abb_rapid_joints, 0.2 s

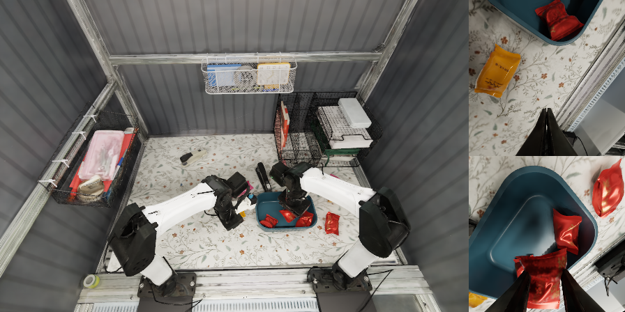R joints 33 95 69 -69 7 82, 230 -169 101, -3 -14 -99, -74 -67 12, 41. L joints -47 91 68 -62 12 12, 173 64 115, -11 -21 -97, -85 -49 21, 0. Camera -114 52 879, 63 0 -78, -2 -100 -2
T_ROB_R: MoveAbsJ [33.5,94.7,68.7,-69.0,6.6,82.0], vmax, fine, tool0;
T_ROB_R: g_MoveTo 40.6;
T_ROB_L: MoveAbsJ [-47.5,91.3,67.8,-61.9,11.8,11.8], vmax, fine, tool0;
T_ROB_L: g_MoveTo 0.0;

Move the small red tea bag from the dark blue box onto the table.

T_ROB_R: MoveAbsJ [27.0,88.0,66.6,-73.7,6.6,72.0], vmax, fine, tool0;
T_ROB_R: g_MoveTo 0.0;
